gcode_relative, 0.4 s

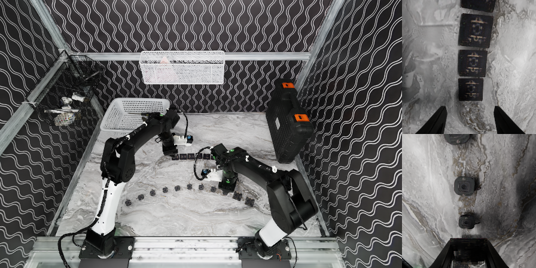R 230 -174 64, -1 -1 -100, 96 -30 -1, 37. L 424 83 56, 2 -15 -99, -99 -15 1, 56. Camera -125 -62 879, 63 0 -78, 0 -100 0

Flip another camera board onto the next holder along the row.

T1 G91 G1 X-4.9 Y-1.4 Z-18.8 A-0.4 B1.0 C0.3 S31.6
T2 G91 G1 X-2.6 Y-0.5 Z-18.3 A0.4 B0.5 C0.0 S57.4
